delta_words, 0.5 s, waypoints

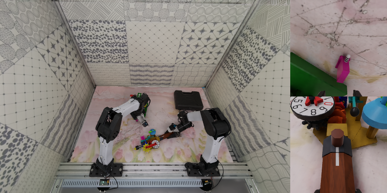R 182 865 336, -80 50 -32, -37 0 93, 32. L -50 821 468, -10 98 16, -82 1 -57, 32. Camera 888, 1 77 64, 100 -2 0

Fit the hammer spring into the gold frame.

R close 32 L left 5 down 31 away 1 tipnear 1 tipleft 1
